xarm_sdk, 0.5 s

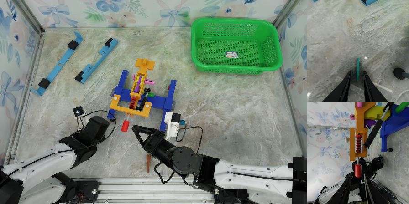R 172 55 213, 61 78 -10, -1 -12 -99, 31. L 233 261 17, 57 24 -79, 38 -93 0, 28. Camera -2 0 844, 39 1 -92, 0 -100 -1
right.set_servo_cartesian([171.6, 55.3, 213.1, -95.8, -3.8, -37.7])
right.set_gripper_position(283)
left.set_servo_cartesian([233.1, 260.8, 16.7, -179.9, -38.2, 22.2])
left.set_gripper_position(258)

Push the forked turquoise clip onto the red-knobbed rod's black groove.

right.set_servo_cartesian([171.7, 55.3, 213.2, -95.9, -3.8, -37.7])
right.set_gripper_position(288)
left.set_servo_cartesian([232.8, 259.7, 14.1, -179.9, -37.3, 21.6])
left.set_gripper_position(248)
